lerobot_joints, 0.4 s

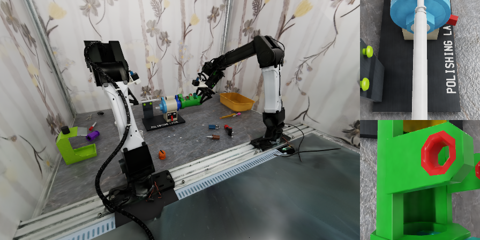R joints 11 108 84 -47 -29 -77, 395 -140 110, 16 53 -83, 98 0 19, 56. L joints 8 122 110 -85 47 101, 399 241 158, -1 -71 -70, -100 1 0, 20. Camera -328 326 430, 80 -37 -48, -42 -91 0
{"right_j1.pos": 10.9, "right_j2.pos": 108.2, "right_j3.pos": 83.5, "right_j4.pos": -47.4, "right_j5.pos": -29.0, "right_j6.pos": -77.3, "right_grip.pos": 59, "left_j1.pos": 8.1, "left_j2.pos": 121.9, "left_j3.pos": 109.6, "left_j4.pos": -85.4, "left_j5.pos": 46.7, "left_j6.pos": 101.3, "left_grip.pos": 21}

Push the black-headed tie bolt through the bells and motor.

{"right_j1.pos": 13.2, "right_j2.pos": 108.1, "right_j3.pos": 83.3, "right_j4.pos": -45.3, "right_j5.pos": -27.6, "right_j6.pos": -74.3, "right_grip.pos": 16, "left_j1.pos": 8.1, "left_j2.pos": 121.9, "left_j3.pos": 109.6, "left_j4.pos": -85.4, "left_j5.pos": 46.7, "left_j6.pos": 101.3, "left_grip.pos": 0}
